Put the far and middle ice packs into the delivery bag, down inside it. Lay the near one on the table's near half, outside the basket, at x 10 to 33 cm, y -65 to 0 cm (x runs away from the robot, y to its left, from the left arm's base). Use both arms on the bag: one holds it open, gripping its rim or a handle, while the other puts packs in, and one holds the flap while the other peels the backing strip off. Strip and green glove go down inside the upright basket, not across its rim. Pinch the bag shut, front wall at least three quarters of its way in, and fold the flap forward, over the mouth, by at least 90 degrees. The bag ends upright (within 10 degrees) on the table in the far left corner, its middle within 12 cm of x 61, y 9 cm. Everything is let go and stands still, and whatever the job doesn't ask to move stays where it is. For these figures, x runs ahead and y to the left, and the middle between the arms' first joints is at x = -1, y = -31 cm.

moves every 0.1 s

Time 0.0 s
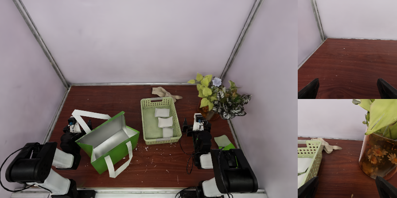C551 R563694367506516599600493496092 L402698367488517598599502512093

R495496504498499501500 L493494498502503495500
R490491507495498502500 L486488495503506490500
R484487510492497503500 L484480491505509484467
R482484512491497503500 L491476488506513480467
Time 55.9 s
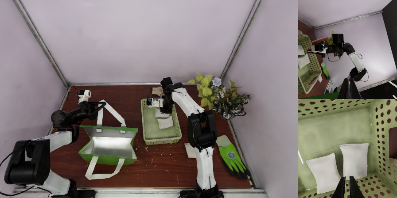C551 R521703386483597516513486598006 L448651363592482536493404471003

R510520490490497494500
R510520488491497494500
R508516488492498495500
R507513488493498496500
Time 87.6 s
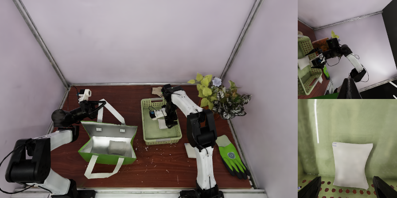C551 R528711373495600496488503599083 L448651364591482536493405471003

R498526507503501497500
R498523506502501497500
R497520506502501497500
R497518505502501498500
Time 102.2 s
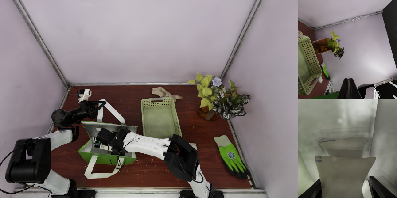C551 R460706332485593534510467594069 L448651364591482536493405471003

R501502499
R504487497501501502493
R506472494501502504493
R506467494502502505500
R507456493504500507486
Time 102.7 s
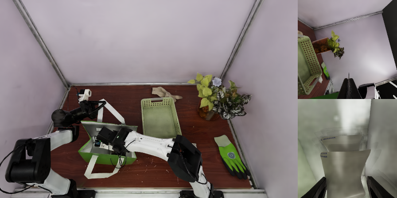C551 R461701331483592535511466594059 L448651364591482536493405471003

R507452492505499508486
R507458493505498507492
R506459491504496507491
R505460489503494506491
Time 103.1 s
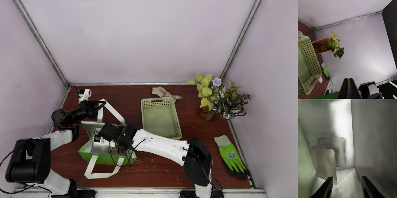C551 R463687331474588540514462592043 L448651364591482536493405471003

R504467489501493505495
R502463485501492505500
R499457482500490506500
R498459481500491506500
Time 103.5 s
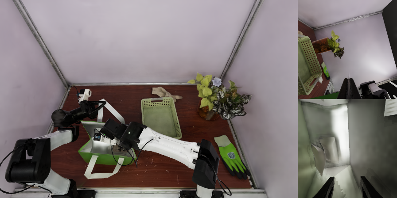C551 R464677330469586541511460591041 L448651364592482536493405471003

R498457477500491505500
R500457474500492503500
R500463476500493502500
R504461477500494502500
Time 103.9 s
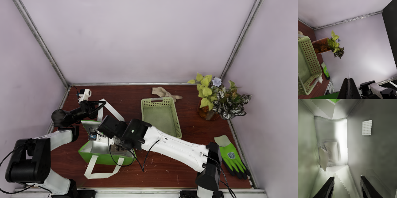C551 R463665325463584541507459591041 L448651364591482536493405471003

R508461479500494502500
R508464481500495502500
R511462481500496504500
R514461480499496505500
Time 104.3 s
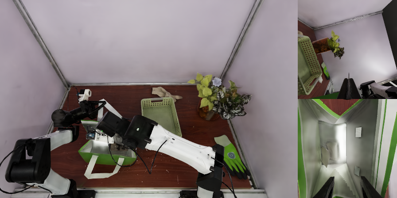C551 R464654322460582541506458590041 L448651364591482536493405471003

R514463482499497505500
R524470488497502506540
R535481494495507507540
R539489498494510506533
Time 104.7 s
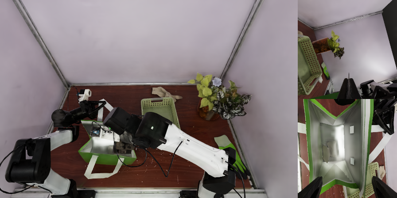C551 R472644320456580542510458590083 L448651364591482536493405471003

R541500504492512505513
R538508507492512504507
R539517509491511503500
R525513504493507503500
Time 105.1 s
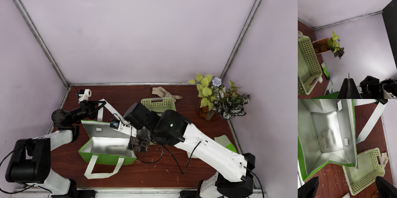C551 R487647324462582544523463590092 L448651364591482536493405471003

R522511504494507504500
R523511505494507505500
R531517508493509504500
R522511506495507505500
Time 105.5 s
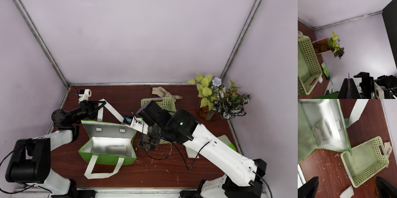C551 R497651327467584543532467589092 L448651364591482536493405471003

R520511504495506505500 L499494500
R521514505495507505500 L497487501
R529520508494509505500 L496480501
R520514505496506505500 L498478499
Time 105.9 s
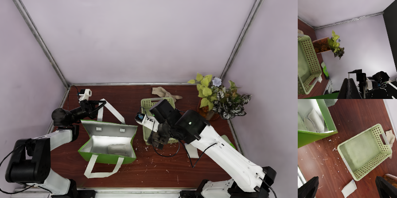C551 R508656330471586543542471586092 L448651365592483536493404473003

R518514503497505505500 L493478499504496500498
R519516504497505505500 L489482500504491500498
R527522506496507504500 L485485503505487500498
R519515505497505504500 L487488503504488499498
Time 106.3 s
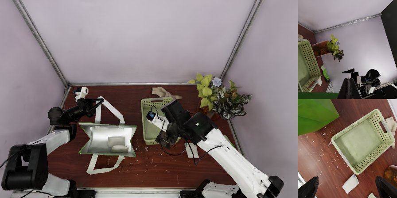C551 R518662333475587543552475582092 L446646365590482541495405469003

R517515504498504504500 L484493505503486499498
R519517504498504504500 L481496507503485498498
R528524505497507504500 L478495507504482498498
R518517503498504504500 L483493504504486499498
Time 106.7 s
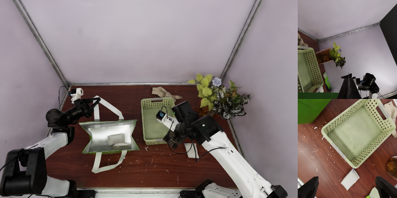C551 R527668334479588542560477577092 L441647367583481552498405469003

R516516503499503504500 L483492504505486499498
R518518505499504504500 L480491504505485499498
R526524505498507504500 L476492505506482499497
R518518503499504504500 L481491503505485499497
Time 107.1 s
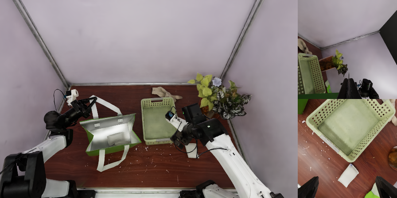C551 R537675336483589542567479571092 L436647368576480562502406467003

R516518503500503504500 L481490503506485499497
R518519504500504504500 L480490503506484499497
R526525505500507504500 L476491504507482499497
R517519503500504504500 L481490502507486500497
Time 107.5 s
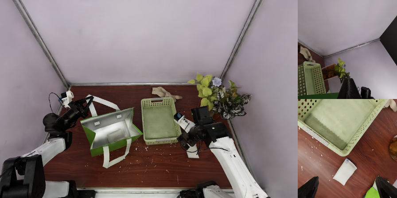C551 R546681337487590542574481564092 L431648370566478572505406466003

R516518503501503504500 L480489502507485500497
R518519504501504504500 L479488502508484500497
R526525504501507504500 L476488502508482500497
R517519503501504503500 L481487500507486500497
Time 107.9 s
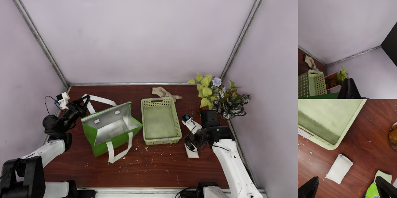C551 R556688337491591541581483556092 L426648372556477580510406466003

R516518503501504503500 L481487500508485501497
R518519505502504504500 L481488500508484501497
R526526503501507504500 L479489501509482501497
R518521502501504504500 L483489500508486501497
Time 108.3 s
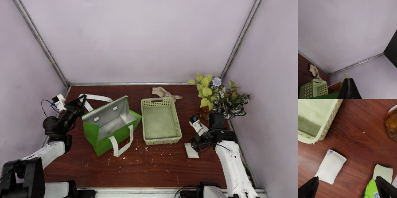C551 R565694337495591542586483548092 L421649374544476587514407467003

R516521503502504504500 L486490500508491501497
R519522505502505504500 L487491500508495501497
R527528503501507504500 L488494501508497501497
R518522503501504503500 L490495500507498501497
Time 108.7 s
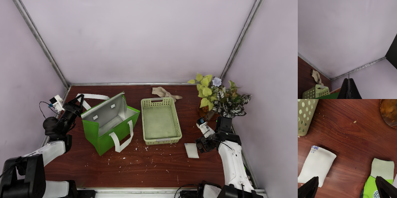C551 R574701337498591541591484539092 L417651376539474589516407466003

R517520504503504503500 L492496500507500502497
R520520505504505503500 L494496501506501502497
R527527503503508504500 L493499502506501502497
R519522503503505504500 L497496501506502502497
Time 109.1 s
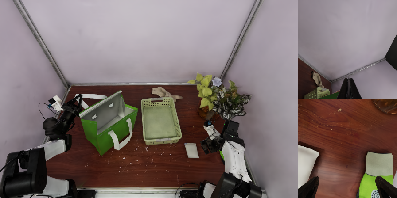C551 R584708337502591541595485529092 L415652377538472588515408465003

R516519505504505503500 L496497502505501503497
R514515507505504503500 L496498503504501503497
R516517506505505503500 L495499504504501504497
R513517505504505504500 L495499505503500504497
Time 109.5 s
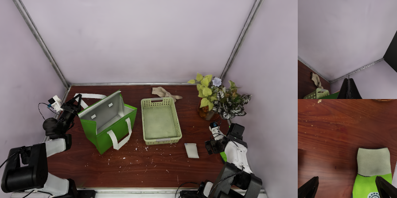C551 R591713337505590542597485521092 L413653378538470588514408463003

R509514505504503503500 L496500504503500504497
R506511505504502503500 L497500503502500504497
R502508504504501503500 L497500503502500504497
R498506503503500504500 L496502504502500504497
